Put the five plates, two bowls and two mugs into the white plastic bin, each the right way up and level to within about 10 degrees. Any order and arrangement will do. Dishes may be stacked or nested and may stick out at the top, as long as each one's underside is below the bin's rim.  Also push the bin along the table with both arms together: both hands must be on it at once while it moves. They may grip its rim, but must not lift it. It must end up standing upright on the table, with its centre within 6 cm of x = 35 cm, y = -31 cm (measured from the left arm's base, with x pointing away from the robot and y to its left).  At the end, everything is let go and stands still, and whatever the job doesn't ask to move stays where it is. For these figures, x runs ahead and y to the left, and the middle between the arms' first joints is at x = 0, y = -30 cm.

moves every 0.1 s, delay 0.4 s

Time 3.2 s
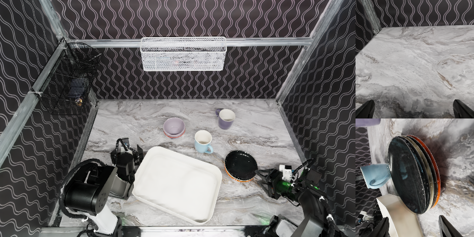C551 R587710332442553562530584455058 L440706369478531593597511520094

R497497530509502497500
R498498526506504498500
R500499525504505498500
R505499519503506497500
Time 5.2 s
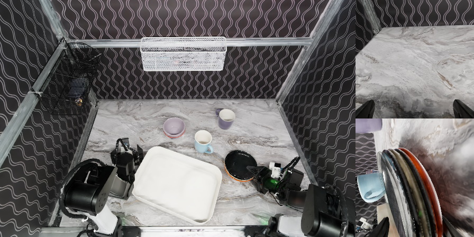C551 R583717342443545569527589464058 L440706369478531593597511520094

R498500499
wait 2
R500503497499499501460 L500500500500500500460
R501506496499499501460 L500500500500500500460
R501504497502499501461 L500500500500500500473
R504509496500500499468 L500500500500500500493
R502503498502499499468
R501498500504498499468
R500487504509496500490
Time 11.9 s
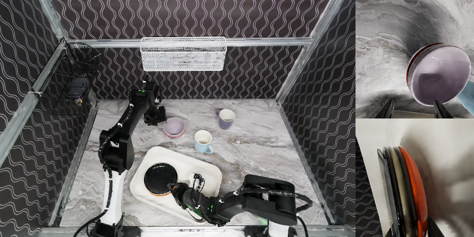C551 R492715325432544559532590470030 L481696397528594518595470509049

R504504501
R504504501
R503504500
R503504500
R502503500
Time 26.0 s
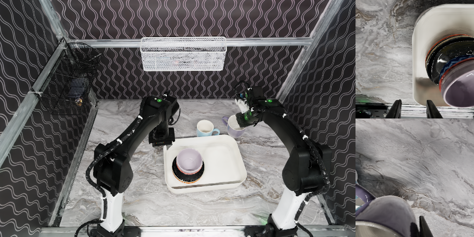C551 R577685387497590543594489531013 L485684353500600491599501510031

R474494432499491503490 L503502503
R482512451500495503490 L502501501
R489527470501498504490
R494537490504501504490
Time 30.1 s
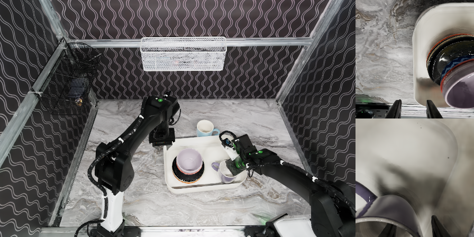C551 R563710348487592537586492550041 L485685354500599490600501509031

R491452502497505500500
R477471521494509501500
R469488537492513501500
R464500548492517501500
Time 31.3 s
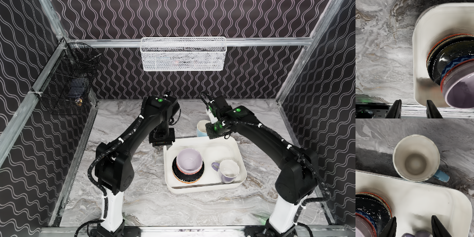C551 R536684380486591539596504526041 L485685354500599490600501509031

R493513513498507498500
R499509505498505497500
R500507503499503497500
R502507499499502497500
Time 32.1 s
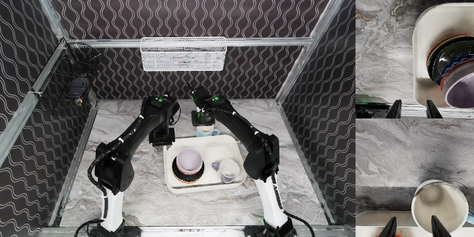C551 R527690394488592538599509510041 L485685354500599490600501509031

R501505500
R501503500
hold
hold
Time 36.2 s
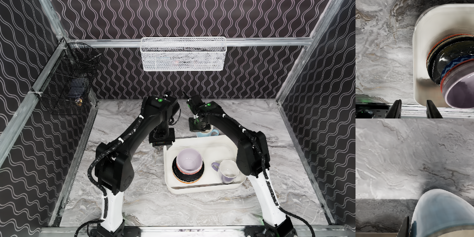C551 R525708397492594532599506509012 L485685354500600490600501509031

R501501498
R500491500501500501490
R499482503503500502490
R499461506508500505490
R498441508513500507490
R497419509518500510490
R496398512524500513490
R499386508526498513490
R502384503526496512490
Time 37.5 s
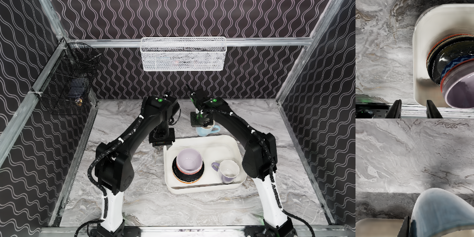C551 R525688396483589542598513512011 L485685354500600490600501509031

R519470452496482493490
R519468451496482493490
R519474452497483493490
R519483452497483493490
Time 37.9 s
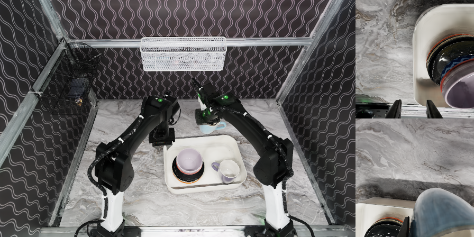C551 R530680385482592536597510522011 L485685354500600490600501509031

R513504464500486495490
R507519480503490498490
R500530496507493501490
R494532509510496504490
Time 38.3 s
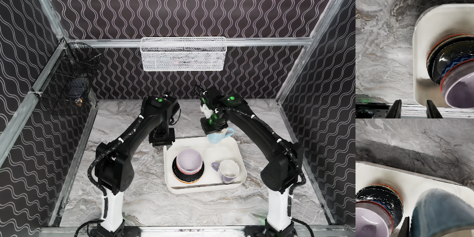C551 R536680370486597521593505536011 L485685354500600490600501509031

R490524516513497506490
R489516519515498507490
R489507520515498507490
R490502519514498507490
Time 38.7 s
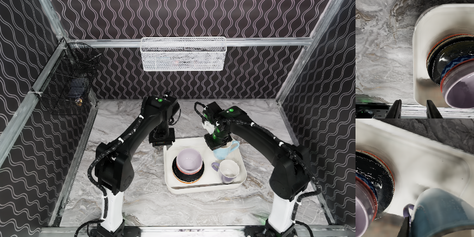C551 R541697360492599510591503542011 L485685354500600490600501509031

R490496519513498506490
R492499517511498505490
R493499515509498504490
R500500500500500500490
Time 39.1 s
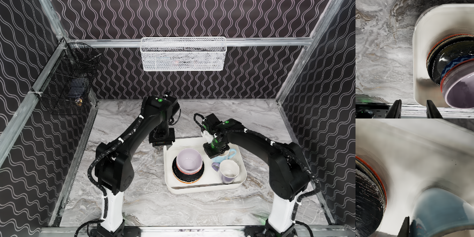C551 R540708360490599513591504542011 L485685354500600490600501509031

R500500500
hold
hold
R500500500500500500522
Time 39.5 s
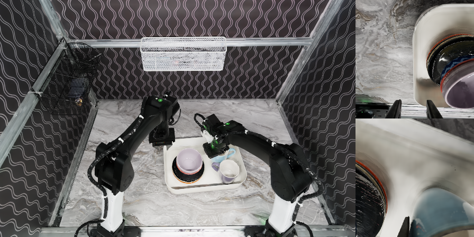C551 R540708361488598516591504542011 L485685354500600490600501509031

R500500500500500500522
R500500500500500500517
R499498502
R499498502
R499497502
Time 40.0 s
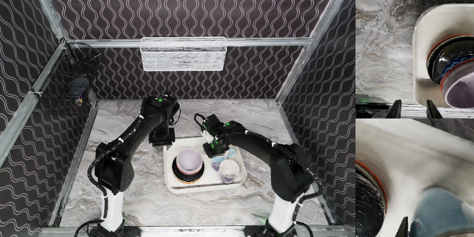C551 R540708360489598515591504542031 L485685354500600490600501509031

R500487501
R501477500
R502460498
R503446497
R513440492500502500500
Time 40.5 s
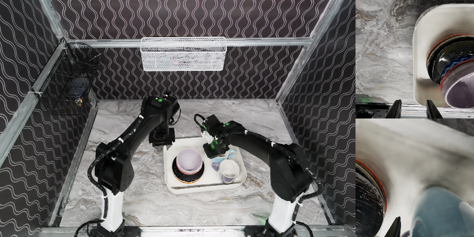C551 R540708360489598514591504542031 L485685354500600490600501509031

R523439488498504499500
R545458482491511496500
R565477479486517494500
R573493477482519492500
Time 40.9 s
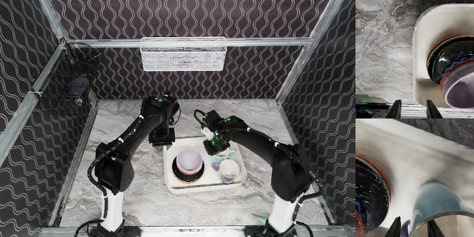C551 R540698361489598515591504542031 L485685354500600490600501509031

R569497477482518493500
R553501478485514494500
R541505481488511495500
R528507483491507496500
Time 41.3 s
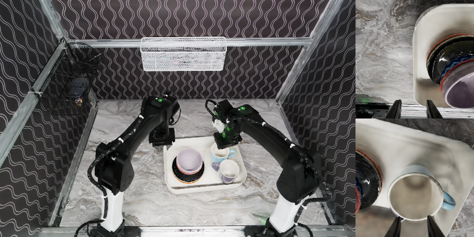C551 R557689359495600505596503527031 L485685354500600490600501509031

R521509485492505497500
R512505489495502498500
R507502491496501499500
R505501492497500499500
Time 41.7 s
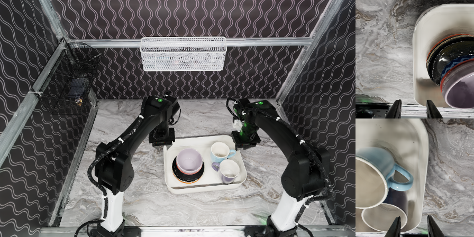C551 R572691356499600494599502511031 L485685354500600490600501509031

R504501492497500499500
R504501492497500499500
R504501493497500499500
R503500493
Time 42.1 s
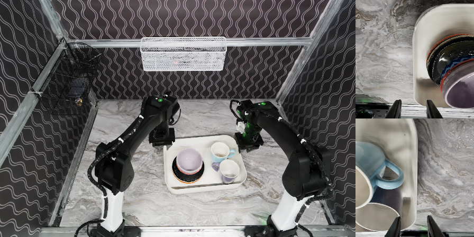C551 R574692355500600492600501510031 L485685354500600490600501509031

R502499496
R501499497
hold
hold
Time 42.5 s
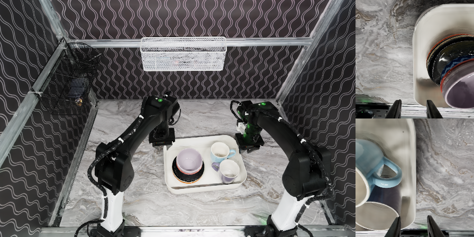C551 R574692354500599490600501509031 L485685354500600490600501509031

hold
hold
R500508497500500500493 L500510500499500500500
R500518494498500499493 L500520500
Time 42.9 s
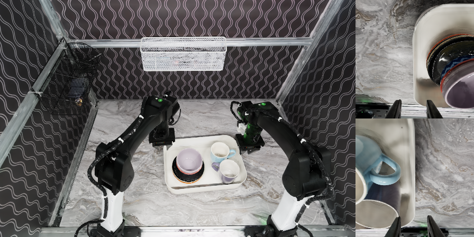C551 R574692353500599489600501509031 L485685354500600490600501509031

R500528494498500499495 L500532500498500500500
R499531499500500500500 L502538504499500499500
R498533504501500500500 L503539507500500498500
R497533508501500501500 L504539509500500497500
R497528510 L504538509
R497526509 L503539509499500498500
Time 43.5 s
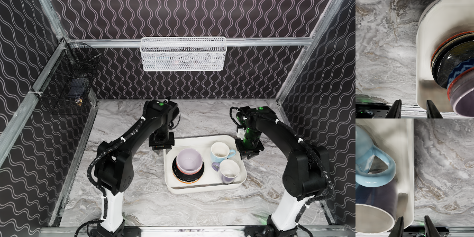C551 R575700348502598482600500509024 L484693351498599485600504509031

R497518508 L503535508
R498511507 L502531508
R498508506 L501524506
R498507504 L500518505
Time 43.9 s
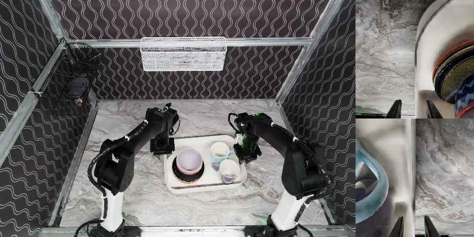C551 R575708348502598482600500510024 L485703352500599485600502509031

R499507503 L500514504
R499507503 L499513502
R499506502 L499513501497500501500
R499504501 L498513501496500501500
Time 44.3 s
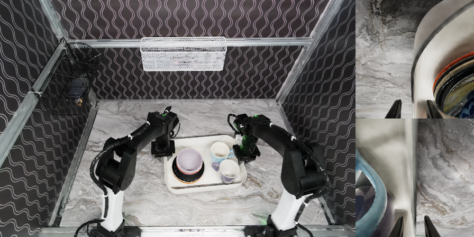C551 R575709349502599484600500510024 L485707353501599485600501509031

L498511501497500501500
L499506501
hold
hold
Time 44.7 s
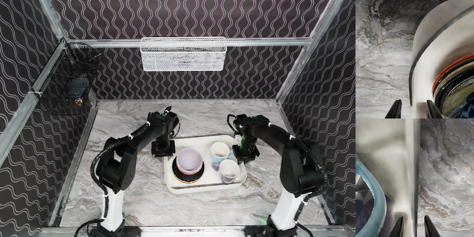C551 R575711350502599483600500510024 L485709353501599484600501509031

hold
hold
R500500500499500500475 L500499500500500500468
R500500500499500500475 L501499500500500500468
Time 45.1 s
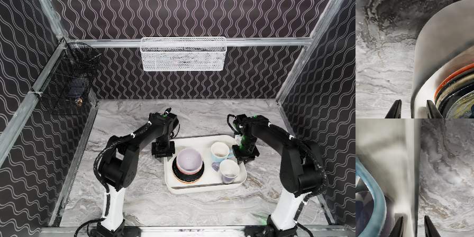C551 R575711350501599483600500510024 L485711353500599483600501509031

R500499500499500500492 L501499500500500500487
hold
hold
hold
hold
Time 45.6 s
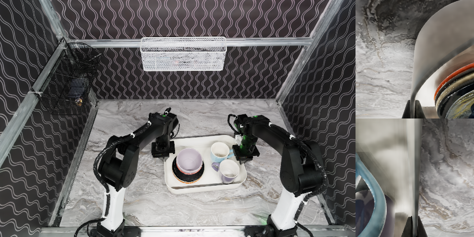C551 R575711350499599483599503510004 L485711354501599483600501509003

hold
R498499497 L496499497
R494500495 L493499495
R488500490 L487500490
R482500485 L482500484
R477501480 L476500479
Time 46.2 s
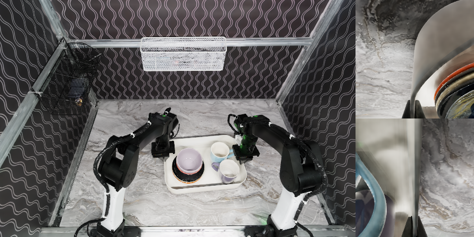C551 R575711350499598482599502510004 L485711354501599483600501509003

R475501476 L474500477
R475501475 L473500476499501503497
R475500475 L473500476498500503497
R474500475 L473500475498500504497
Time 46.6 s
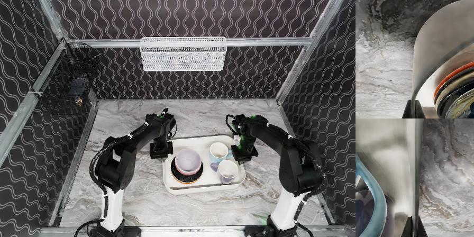C551 R572711349501598483599501510005 L482711352504599484600498510003

R474500475 L472500474498500504497
R474500475 L472500473498500504497
R473500475 L471499473497500504497
R473500475 L471499473497500504497
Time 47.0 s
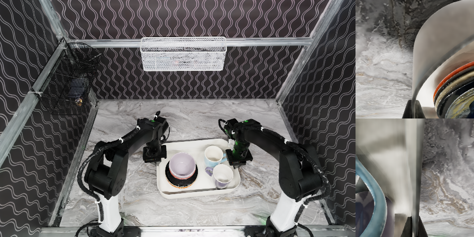C551 R565711343503598483600499510005 L476711347505599485600497509003

R473500475 L471499473497500504497
R474500475500501503495 L473499473497500504497
R476500477500501503495 L475499474497500504497
R479500480500501504495 L479499477497500505497
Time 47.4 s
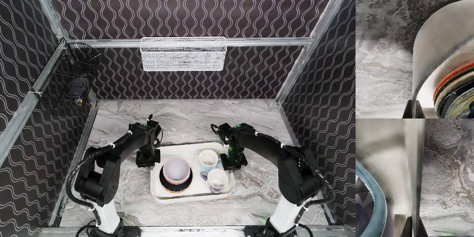C551 R559711338504598483600497510005 L469711342505599486600496509003

R482500483499501504495 L481499479497500504497
R500500500500500500495 L500500500500500500497
R500500500 L500500500
hold
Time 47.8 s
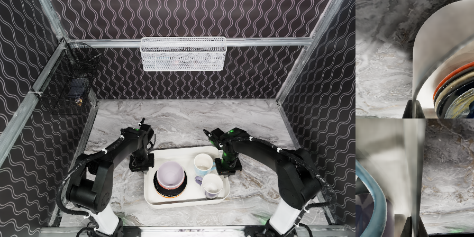C551 R553711333505598483600496509006 L463711337505599485600496509003

hold
R501499503 L500499503
R502499505500500501495 L501498505499499501498
R503499508500500502495 L502497508499499502498
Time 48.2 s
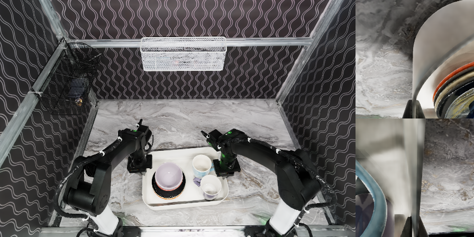C551 R552711333505598483600496509006 L463711337505599485600496509003

R503498509 L503497510
R503498511500500503495 L503496511499499503497
R503497513500500504495 L503495512499499504497
R504497517501499504495 L504494515500498504497
R505497520502499503495 L505494518500498504497
R506497523502499502495 L505494520501498503497
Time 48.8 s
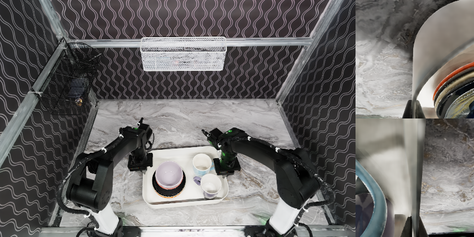C551 R553711334504598482600497509005 L463711339504599483600497508003

R506497525503499502496 L505494522502497503497
R506497526503499501496 L505494522502497503497
R507497527504499501496 L506494524503497502497
R507497528504499501496 L507494525503497502497
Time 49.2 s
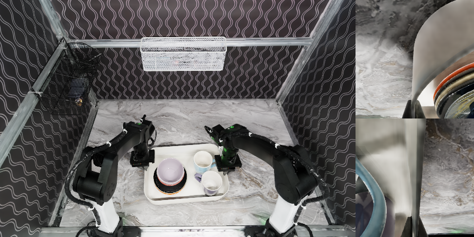C551 R554711339502598480600500508005 L465711344503598481600498507003

R508497529505499500496 L507494525503497502497
R508497530505499500496 L507494526503497502497
R508497530505499500496 L508494526504497502497
R509497530506499499496 L508495526504497501497
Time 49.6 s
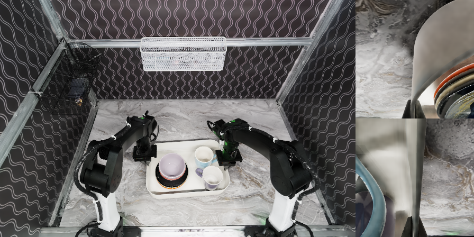C551 R556711345501598478600501508005 L466711350502598480600499507003

R509497530506499499496 L508495526504497501497
R509497529506499499496 L508495525504497501497
R508497528506499499496 L507495523504496501497
R507497525506499499496 L506495520504496501497
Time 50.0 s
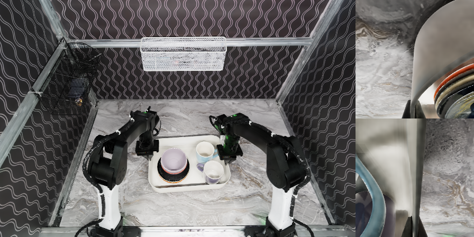C551 R558711351500597477600502508004 L468711356502598479600500507003

R507497523506499499496 L505495518504496501497
R507497521507499499496 L505495516504497501497
R506497520507499498496 L505495516504497501497
R505497518507499498496 L504495513504497501497
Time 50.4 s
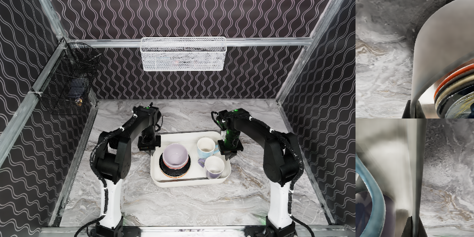C551 R559711357499597477600503508004 L470711362502598479600500506003

R506497519507499498496 L504495514504496501497
R507497520507499498496 L504495514504496501497
R507497519507499498496 L504495513504496501497
R506497516507499498496 L503495510504496501497
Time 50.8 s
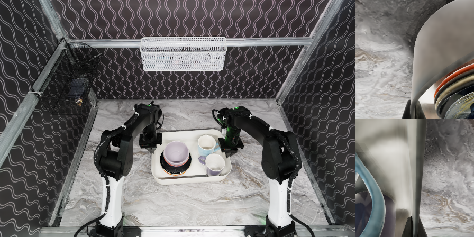C551 R560711359499597477600503508004 L471711365502598479600500506003

R505497514507499498496 L503495508504496501497
R505497514507499498497 L502495508504496501497
R505497514507499498497 L502495508504496501497
R505497514507499498497 L502495508504496501497
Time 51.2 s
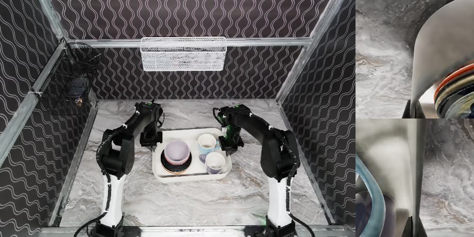C551 R561711361499597477600503508004 L471711366502598479600500506003

R504497513507499498496 L502495507504496501497
R504497512506499498497 L502495507504496501497
R504497511506499498497 L502495506504496501497
R504497510505499498496 L501495505504496501497
R503497509505499498497 L500496504503497501497
R503497508504500498497 L499496504503498501497
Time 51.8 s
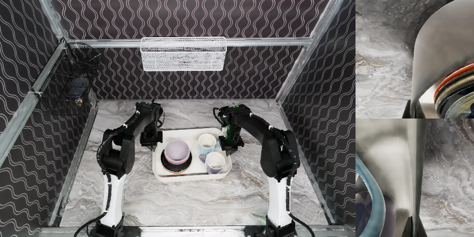C551 R561711361499597477600503508004 L471711367502598479600500506003

R502497507504500498497 L499496503502498501497
R502498506504500498496 L499496503502498501497
R501498504503501499496 L498497502
R501498502 L498497502
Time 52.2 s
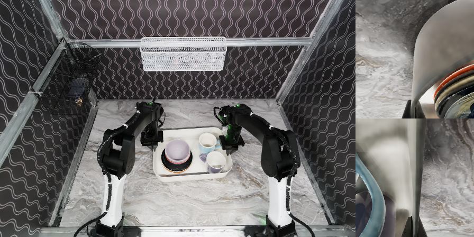C551 R562711362499598478600503508004 L472711367502598480600500508003

R500498502 L498498501
R500498502 L498498501
R500499502 L498498501
R500498502 L498498501
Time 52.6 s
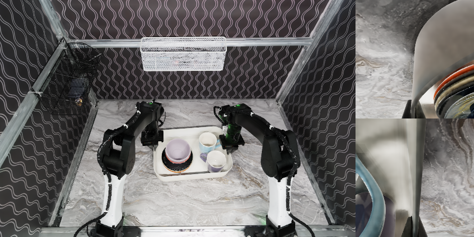C551 R562711363500598480600502509004 L472711367502598481600500509003

R501499501 L498498501
R500499501 L498498501
R500499501 L498498501
L498498501
L499498501
L499498501
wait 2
R500499498
R500499498
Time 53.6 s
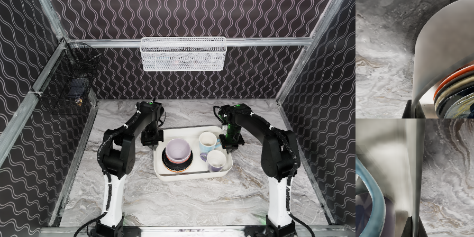C551 R562710364501598482600501509004 L472711368502598481600500509003

R500500498
R499500498
R499500498
R499500498
R499500498499500500517 L499499499500501500529
R499500498499500500517 L499500499500501500529
R498499494497498502513 L502501497499504498519
R492502484490495506500 L505511491494508496500
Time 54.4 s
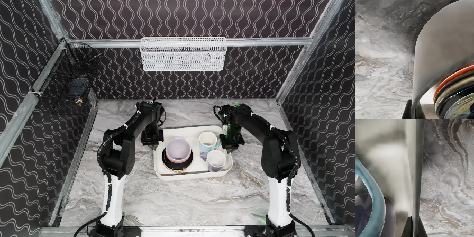C551 R562710364501598482600501509004 L472711368501598482600500509003

R491505482489494507500 L506519488491509496500
R491505482489494507500 L506519488491509496500
R491493485492495507500 L505506489493508496500
R492481489495496506500 L503492490496507497500
